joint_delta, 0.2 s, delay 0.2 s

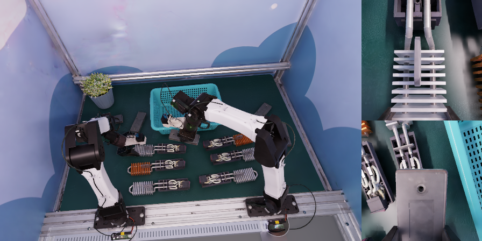R joints 47 110 101 -64 -6 -23, 279 24 145, 9 26 -96, 94 -33 0, 45. L joints 8 108 61 -50 36 106, 294 247 22, -4 -60 -80, -100 9 -2, 52. Camera -193 48 936, 57 -1 -82, -7 -100 -3

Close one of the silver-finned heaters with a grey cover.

R528573565525475446485 L500500500500500500484
